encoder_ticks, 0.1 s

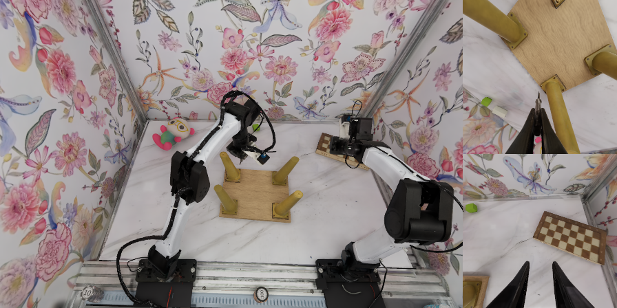R joints -5 91 64 -20 1 0, 434 -340 159, 69 -6 -72, -9 -100 0, 35. L joints -33 132 135 -86 5 99, 379 36 161, 6 -14 -99, -74 66 -14, 9. Camera -148 75 858, 61 1 -79, 0 -100 -1
1995,3085,2780,1822,2055,2045,35,1671,3545,3588,1066,2108,3171,9

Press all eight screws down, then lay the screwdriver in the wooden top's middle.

1995,3085,2780,1822,2055,2045,35,1677,3537,3571,1058,2108,3178,0
